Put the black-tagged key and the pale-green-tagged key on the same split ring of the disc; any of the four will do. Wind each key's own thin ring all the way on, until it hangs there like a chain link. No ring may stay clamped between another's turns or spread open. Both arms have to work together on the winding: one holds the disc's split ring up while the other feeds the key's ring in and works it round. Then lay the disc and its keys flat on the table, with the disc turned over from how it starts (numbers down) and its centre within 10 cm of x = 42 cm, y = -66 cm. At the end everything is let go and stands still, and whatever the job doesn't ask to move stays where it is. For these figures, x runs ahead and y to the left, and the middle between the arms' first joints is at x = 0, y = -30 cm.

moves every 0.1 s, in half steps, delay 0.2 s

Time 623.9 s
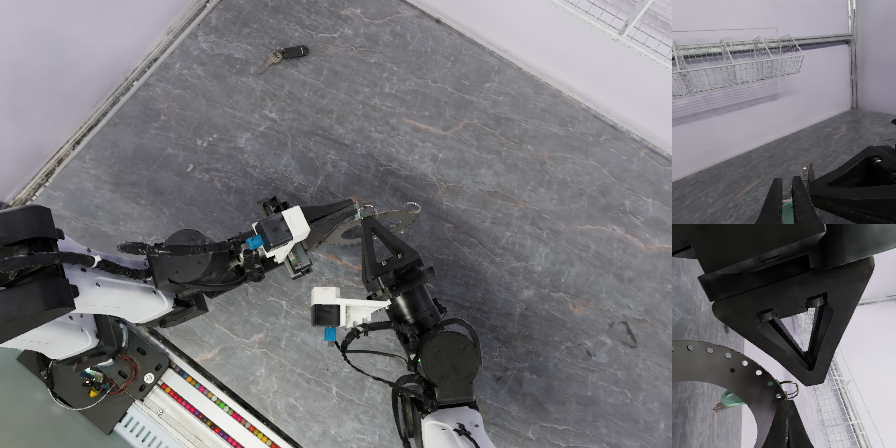C574 R511653293457490590516401497001 L506646295590485541543517411006

L496522498496500508500
R500496503 L496520498496500508500
L496520498496500508500
L499522498496500508500
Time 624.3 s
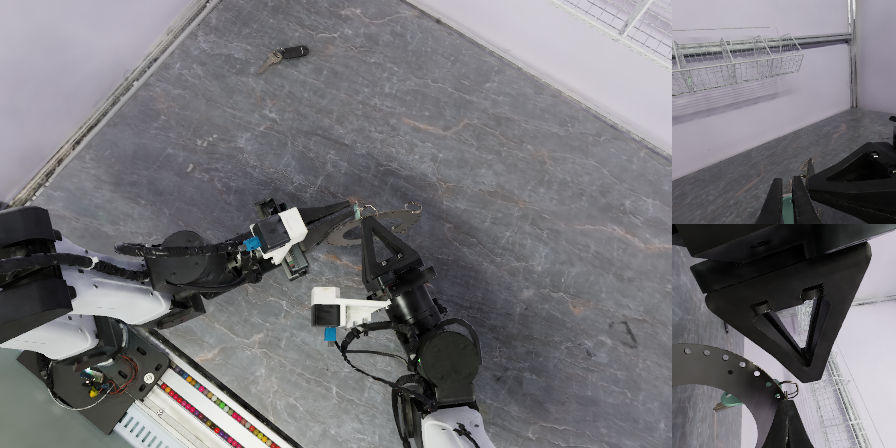C574 R511653293457490590516401497002 L505646295590485541543517411006

L500522500496500508500
L503522500496502508500
L503520500496502508500
L503518500498500507500
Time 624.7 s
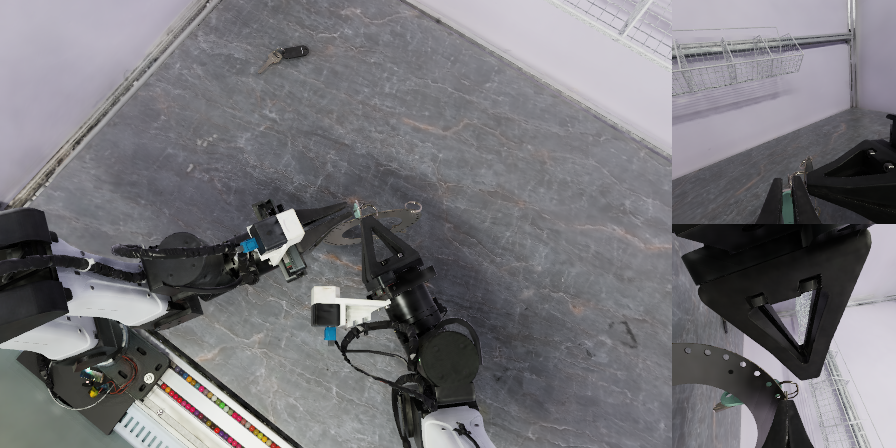C574 R511653293457490590516401497002 L505646295590485541543517411006

L501518502498500507500
L501512502
L501510502
L501506502
